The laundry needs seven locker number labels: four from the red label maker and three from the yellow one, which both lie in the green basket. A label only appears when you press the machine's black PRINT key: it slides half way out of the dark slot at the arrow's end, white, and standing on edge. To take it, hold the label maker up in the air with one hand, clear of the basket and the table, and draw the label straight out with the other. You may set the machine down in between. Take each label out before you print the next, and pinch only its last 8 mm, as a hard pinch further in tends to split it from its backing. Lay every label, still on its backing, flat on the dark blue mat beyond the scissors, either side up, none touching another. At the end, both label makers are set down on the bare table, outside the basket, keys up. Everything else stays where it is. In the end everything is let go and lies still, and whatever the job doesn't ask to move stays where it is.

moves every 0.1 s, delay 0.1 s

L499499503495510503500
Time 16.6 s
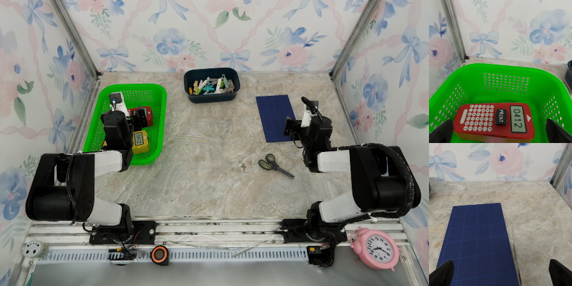C558 R583684395505537593600497495093 L423673395481524595598500519093

L497498506490519507500
L497495509486527510500
L503490511486533512500
L511494510484538512500
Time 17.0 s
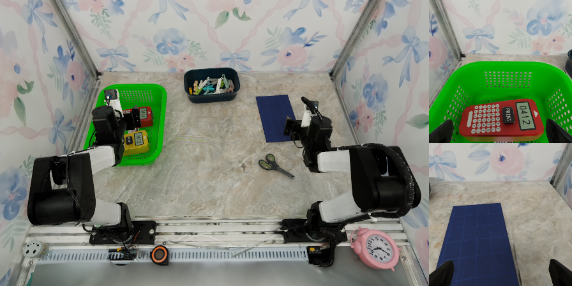C558 R583684395505537593600497495093 L418671398494533594600508504093

L513501506481540512500
L513508503479540512500
L513514500478540511500
L513518497477540511500
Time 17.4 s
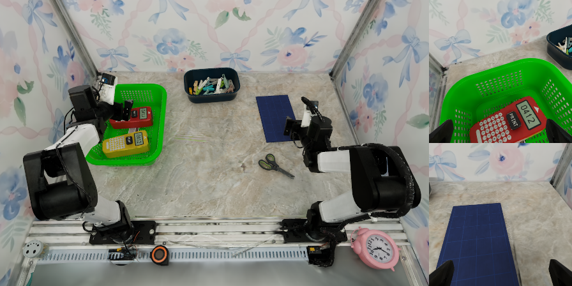C558 R583684395505537593600497495093 L416667403519548586593518469093

L511519495478540510500
L510520493478539510500
L509522491478538509500
L508523489478538509500
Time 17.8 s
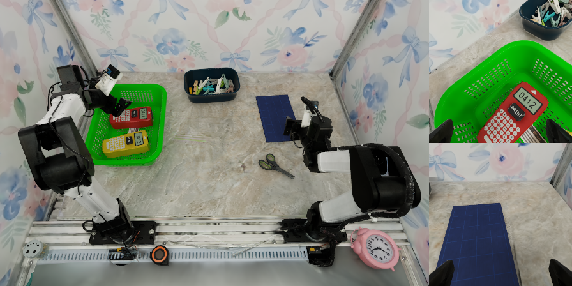C558 R583684395505537593600497495093 L415670408537566565574521436093

L506524487478538508500
L505525485477537508500
L505525484476537507500
L504525482475536508495
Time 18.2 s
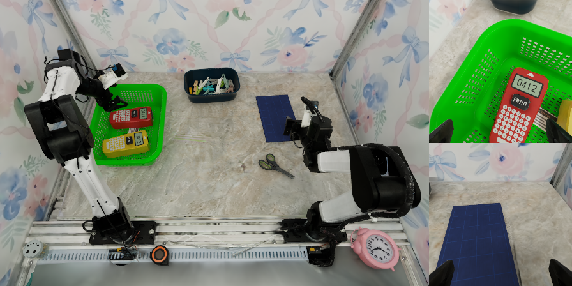C558 R583684395505537593600497495093 L412675413546579540546517413093

L503525480475536509495
L508520473478527505500
L512513467482517501500
L512506464484509498500
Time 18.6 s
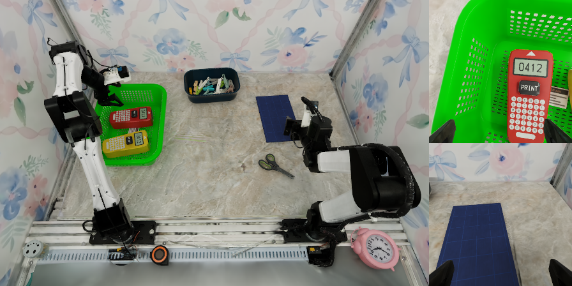C558 R583684395505537593600497495093 L410681416544587519523510403089

L508500474489505498500
L507499480492504498500
L506499484493503498500
L506499488495502498500
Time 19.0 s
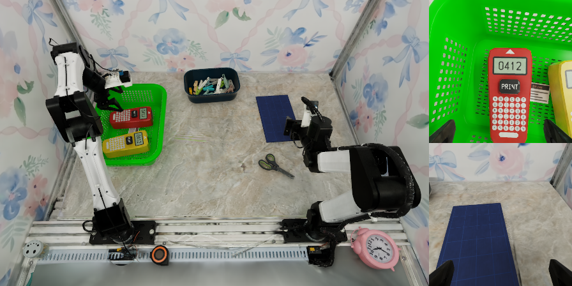C558 R583684395505537593600497495093 L411682411545588511518503402089

L505499491496501498500
L504499493496500498500
L504499494497500499500
L504499494497500499500
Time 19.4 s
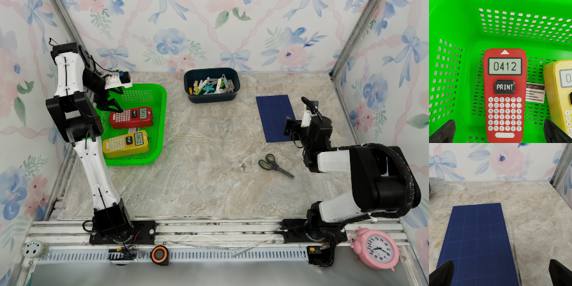C558 R583684395505537593600497495093 L412682410546588509516502401089

L503500493496500498500
L503500493496500498500
L502500493496499499500
L502501492496499498500
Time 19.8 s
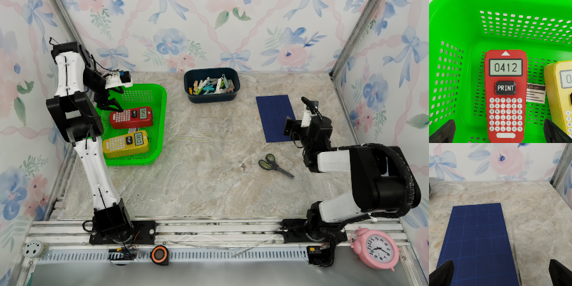C558 R583684395505537593600497495093 L412681411546588510516502401089

L502501492496499498500
L502501492496499498500
L502501492496499498500
L502501493496499499500
L502500494497500499500
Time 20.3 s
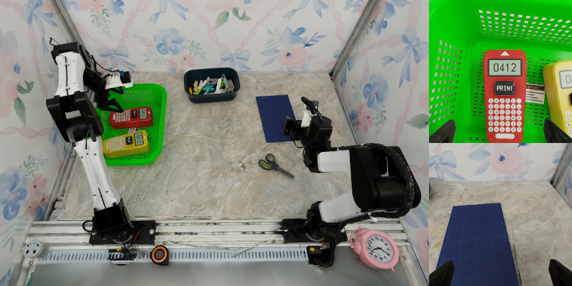C558 R583684395505537593600497495093 L412682410546588509516501401089

L502499494497500499500
L502499494497500499500
L502499494497500499500
L502499494497500499500
L502499494497500499500
L502519494497500499500
L503538494497500499500
L502552498
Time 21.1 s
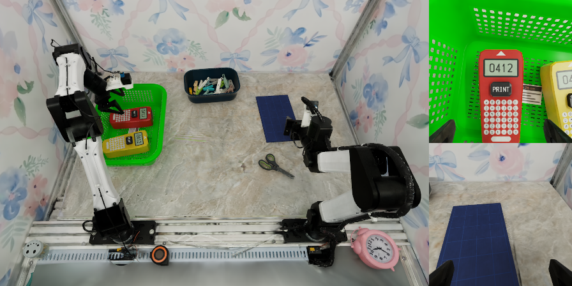C558 R583684395505537593600497495093 L413686407548588502516494401089

L495549518510500503500
L490535535520500506500
L488533539521501508500
L488532539519501508500
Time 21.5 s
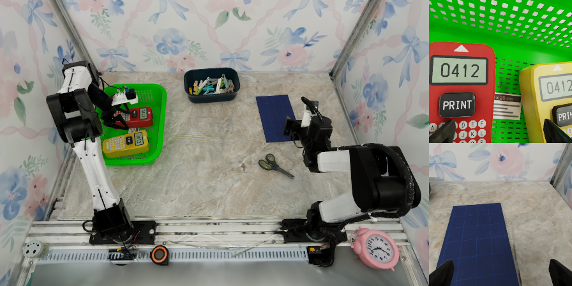C558 R583684395505537593600497495093 L416696399553585493516482403088

L488531539518501508500
L487530537517501508500
L487530536516501509500
L487530535515501509500
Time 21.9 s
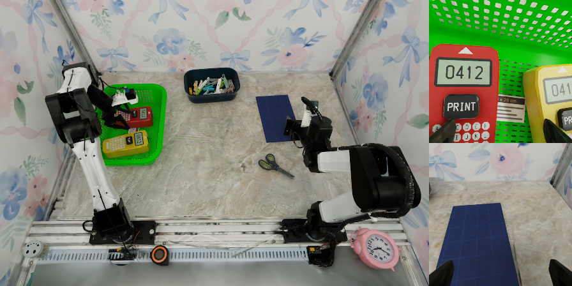C558 R583684395505537593600497495093 L417696400554584496517485403088

L486530535515501509500
L486530535515501509500
L486530534514501509500
L486530534514501509500
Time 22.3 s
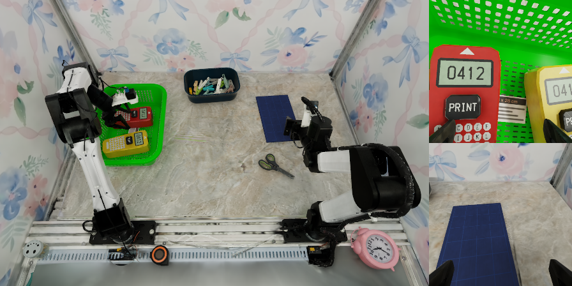C558 R583684395505537593600497495093 L417696400554584497517485402088

L486529534514501509500
L493511517507501505500
L500492500500500500500
L496490509507500504500
L491490523516501508500
L484494541526501513500
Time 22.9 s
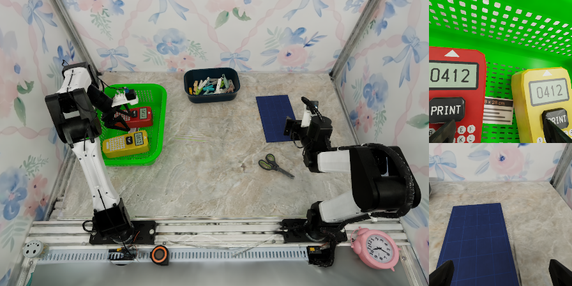C558 R583684395505537593600497495093 L418695396556582491516478404088

L481495551531501515500
L482495549529501514500
L484495544525501512500
L487496538521501510500
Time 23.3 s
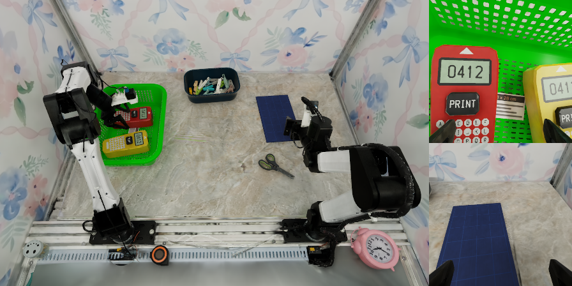C558 R583684395505537593600497495093 L416695400552586499517489402088

L488495534519501509500
L489494532518501508500
L490494531518501508500
L491494530517501507500
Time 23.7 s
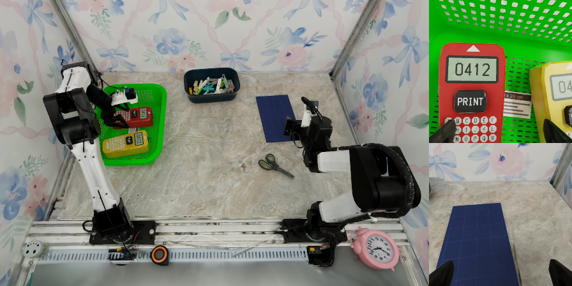C558 R583684395505537593600497495093 L415695401550587502517492402088

L492495528515501506500
L492498525512500505500
L493501520510500503500
L494501517508500502500
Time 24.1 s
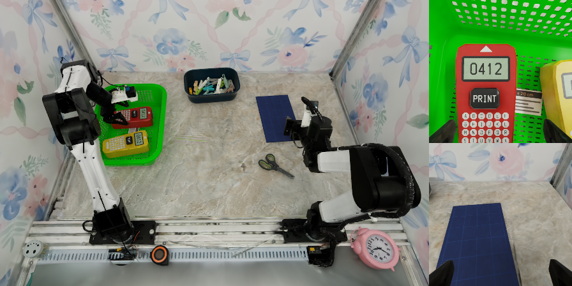C558 R583684395505537593600497495093 L414694405546588508516501401088

L496500513506500502500
L497500508504500501500
L498500505
L499500502
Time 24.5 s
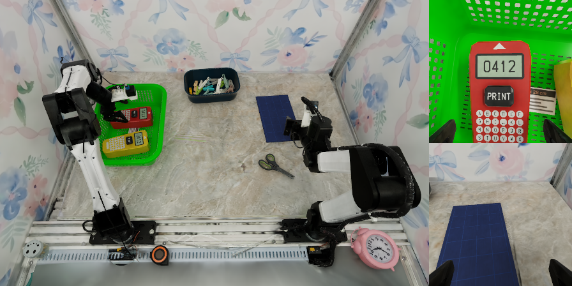C558 R583684395505537593600497495093 L413694408544589513516507401088

hold
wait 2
L500503499498500499500
L500505499
L500513499496500498500
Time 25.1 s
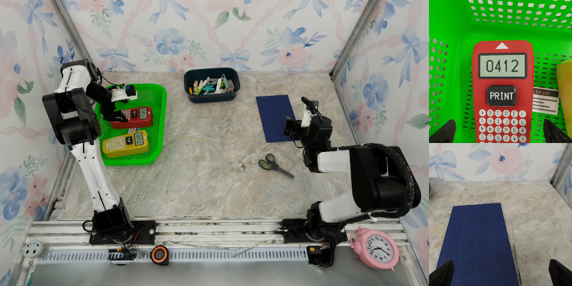C558 R583684395505537593600497495093 L413694409544589514516508402088

L500523498493500497500
L501529497492500497500
L502535495491500497500
L502532493491500497500
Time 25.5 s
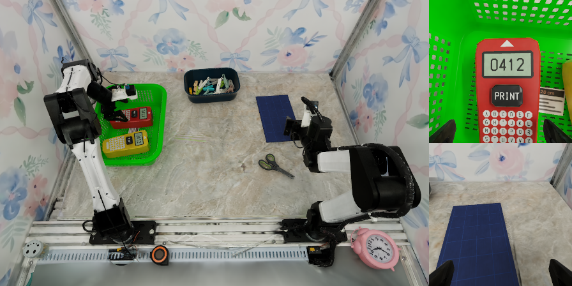C558 R583684395505537593600497495093 L413696410544589513516507401088

L502528494492500497500
L501522495493500498500
L501518496495500498500
L501514496495500498500
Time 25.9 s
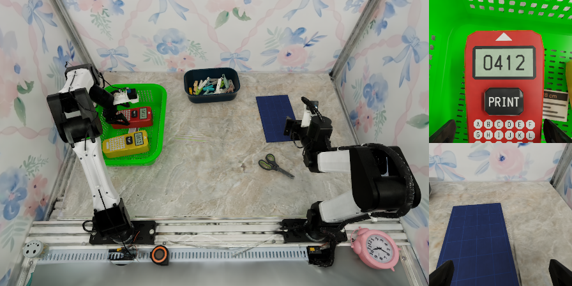C558 R583684395505537593600497495093 L413701410546588510516503401088

L501513495495500498500
L501513495495500498500
L502513494495500498500
L502512494495500498500
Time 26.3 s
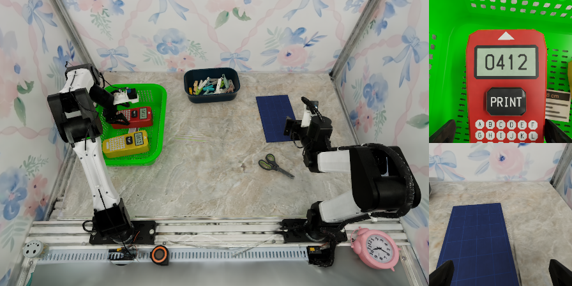C558 R583684395505537593600497495093 L413702410546588509516501401088

L502507496497500499500
L501503497
hold
hold
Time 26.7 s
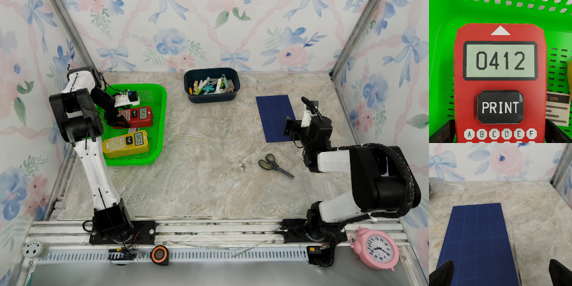C558 R583684395505537593600497495093 L413704409547588506516498401088

L500499499500500500495
L500499499500500500495
L501499499500500500492
L501499499500500500492
L500499499500500500492
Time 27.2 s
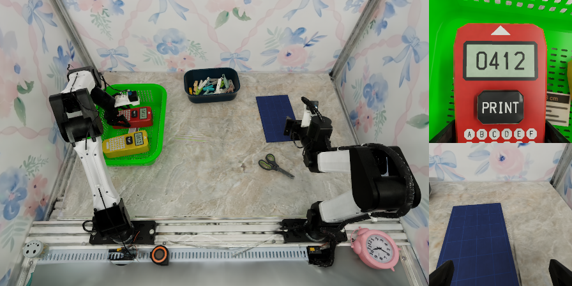C558 R583684395505537593600497495093 L413704409547588506516498401079

L500499500500500500492
L500499500500500500492
L500499500500500500492
L500499500501500500495
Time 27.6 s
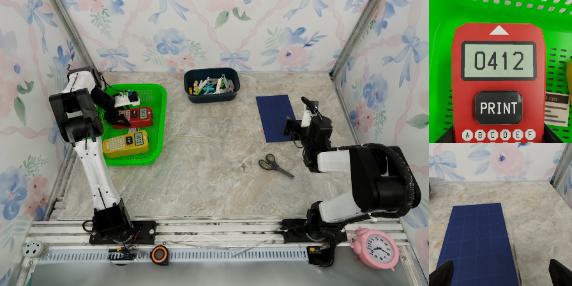C558 R583684395505537593600497495093 L413705408547588506516498401071

L500499500501500500495
L501482500501500500506
L501466499
L501443492
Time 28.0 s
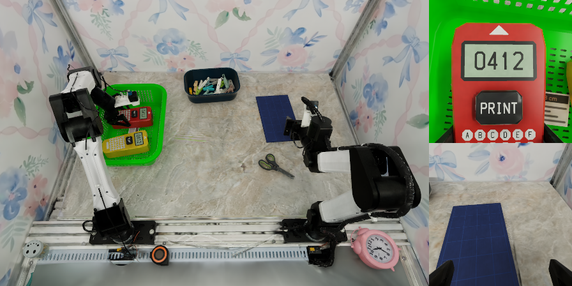C558 R583684395505537593600497495093 L413704408547588504516496401071

L500422487504500500500
L501412473508500500500
L503407461511500500500
L518422459510502499500
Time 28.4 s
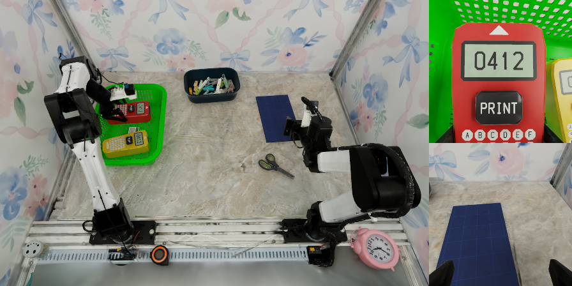C558 R583684395505537593600497495093 L414689403546589506516498401071

L534443463508504498500
L557470475504507496500
L575486484501509495500
R490487498496488498500 L584491492502508495500
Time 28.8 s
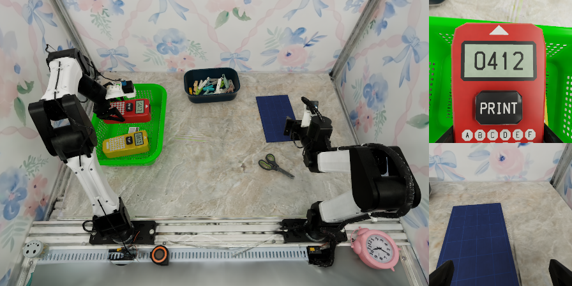C558 R583684395505537593600497495093 L423674390546589506511502401071

R480475495493477495500 L584488495504506495500
R471462494491467493500 L581484496505504495500
R465459493489462492500 L580481497506503494500
R460472487483459492500 L580482497505503494500
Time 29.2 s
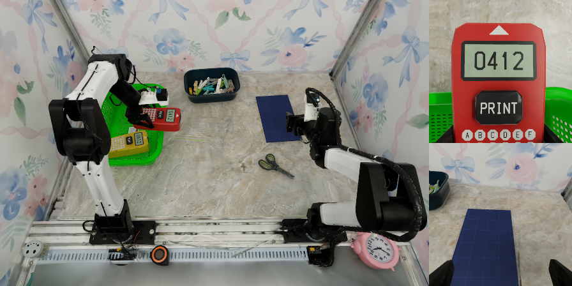C558 R579673396490538592599492514093 L450675385546589497498497400071

R458483481479457491500 L581484496504503493500
R454488476479457491500 L582485496503503492500
R450490474479456492500 L583485496502503492500
R444497473478456492500 L584486498502503492500
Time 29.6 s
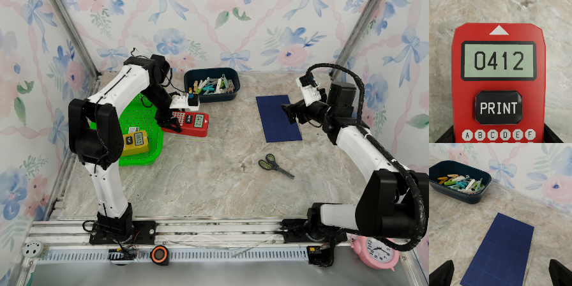C558 R567658395459552576583485554093 L478675380546588491487496401071

R440500472479456492500 L585487501502504492500
R437499470480457492500 L568497504500502483500
R439497469480458492500 L550504506498499475500
R442494469481459492495 L529511508496498465500
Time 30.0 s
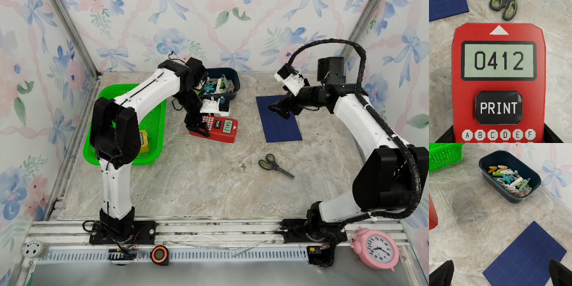C558 R548654393440566545552489585093 L500677376551584485480495402071

R444494468481459492495 L519514513497497459500
R464499469484471495500 L518498515501498464500
R482505470486482497500 L521479518506500472500
R497507472488492499500 L524467518510502478500
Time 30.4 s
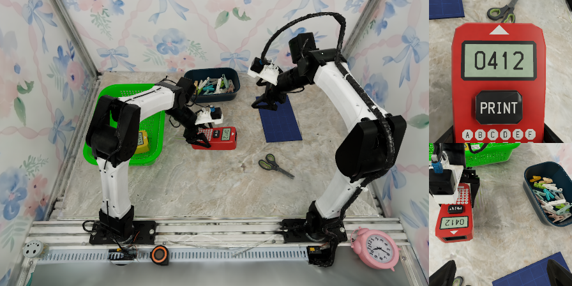C558 R533652389435574518521495598089 L498689376569570482486489402071

R500503481492496501500 L521469513508502483500
R499500488494497502500 L516473509506502487500
R498499491495497502500 L514475507505502489500
R498499493496498502500 L512477506505502490500
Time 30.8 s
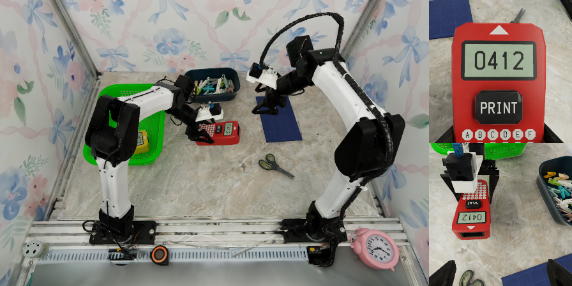C558 R534653386436575513519499598089 L501686377574566484484493401071

R499499496497499501500 L509480505504501492500
L507485504503501495500
L504489502502500497500
L502493501
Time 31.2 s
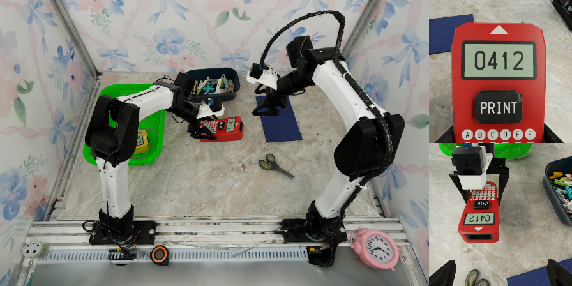C558 R533653384435575510517502599089 L504682379578560485483497401071

L500497499
hold
L499503499
L499504499
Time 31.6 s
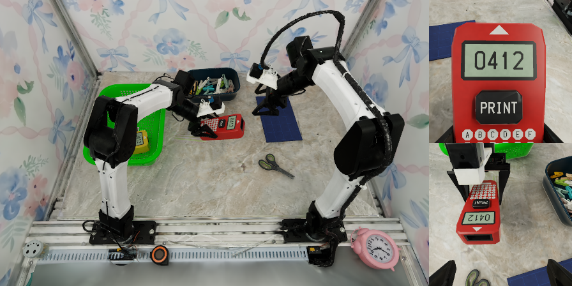C558 R533653385434575510517502598089 L504681379579560485483498401071

L499504499
L498503499
L498504499
L498503499
L499503499
L499503499
L499503499
L498503499
L499503499
L499502500
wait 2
R487508504 L499501500500500501490
R475516507501499499500
R465524511
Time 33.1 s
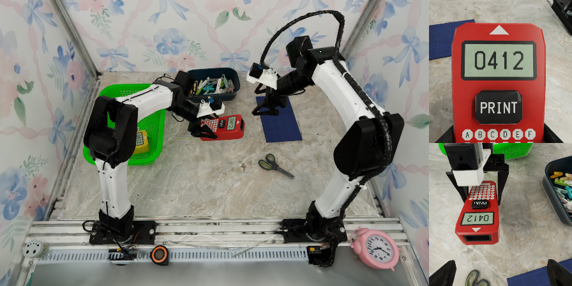C558 R532653385434575510517502598089 L504681379579560485483498401071

R460530511
R461532513501501498500
R463532515501502498500
R463530514502502498500
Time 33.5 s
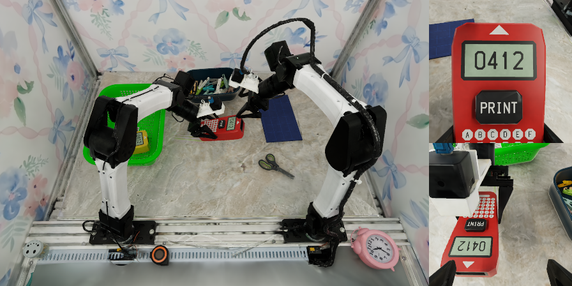C558 R518661388434575508514502599089 L504681379578560485483497401071

R462531512502502498500
R472528509501503498500
R481525508501503499500
R498532505501503496500 L501498501
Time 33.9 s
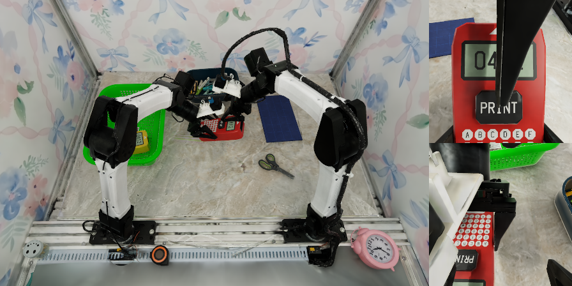C558 R508668390435575507513502599089 L504681379578561485483497401071

R509541503501503494500 L501495501
R514545501500502492500 L501493501
R518545499499502489500 L502488501
R517538499499501489500 L505485502502501495490
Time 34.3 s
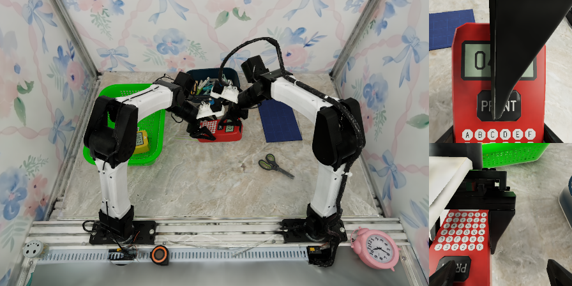C558 R507675390434574508513501599089 L502683378575565486485496401071

R518535499499502488500 L507483502501502493490
R518534499499502488500 L508482501501502492490
R519534498499502488500 L508481501501502492490
R511504498499502492500 L508486501501502492490
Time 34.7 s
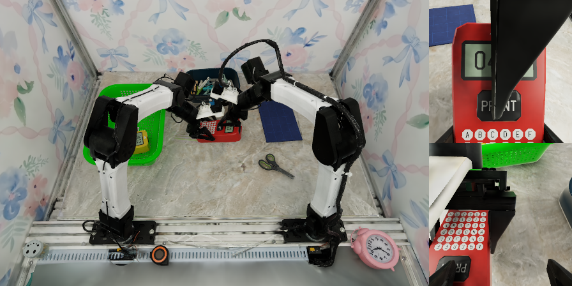C558 R507675390433574508513501599089 L502684379574566486485496401071

R504474499500502497500 L508490501501502492490
R520461493500502498494 L508490501501502492490
R536458484500502500494 L506491501501502493490
R552465470500501504485 L504494501500501495490
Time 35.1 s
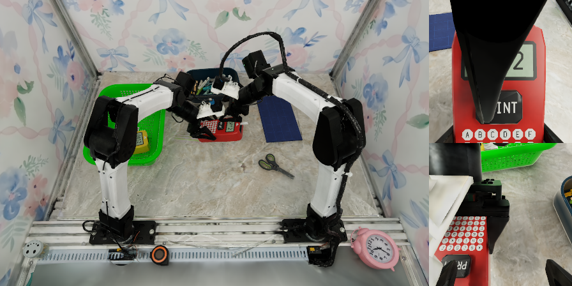C558 R509669391434575509515501599085 L503683379576564486484497401071

R557466460502499509487 L503495501500501496490
R548482457503497512479 L503495501501501496490
R535497462503495514485 L502496502501501497490
R519514474503494513479 L502497502501501497490
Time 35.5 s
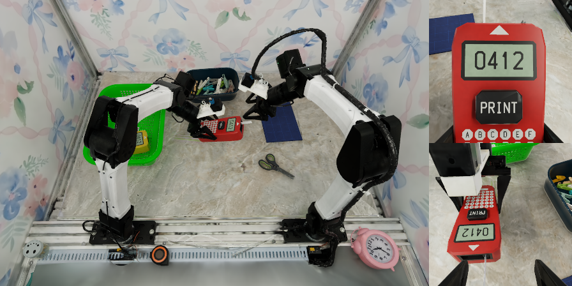C558 R529661383430570513520501598061 L503682379577562485484497401071

R510522486504494513486 L501498501
R500516495505495510480 L501498501
R495507499506496507487
R493498501507497505494
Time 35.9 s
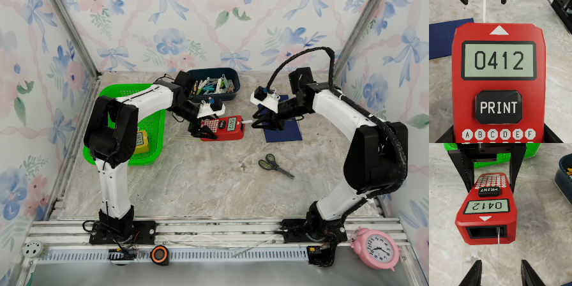C558 R534669378424564511518505598034 L504681379578561485483498402071

R494498499505497503500
R496500496503498502500
R497500495502498502500
R497500494501498502500
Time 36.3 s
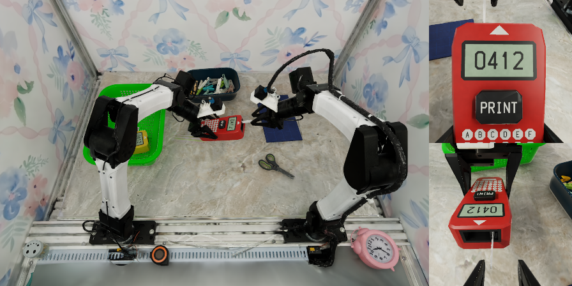C558 R533668380423562513518501598031 L504681379578560485482498402071

R497500493
R498499494
R498497496
R498496498
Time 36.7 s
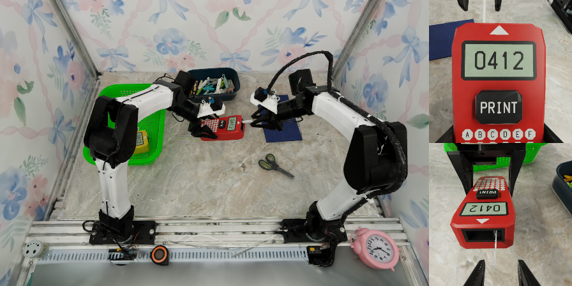C558 R533669379422561512517502599031 L504681379578560485482498402071

R499496499
hold
hold
hold
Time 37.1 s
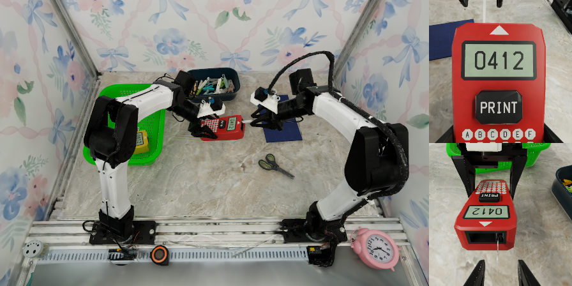C558 R532668378421560512516500599031 L504681379578560485482499402071

hold
R500501499500500500470
R500501500500500500470
R500501500500500500489
hold
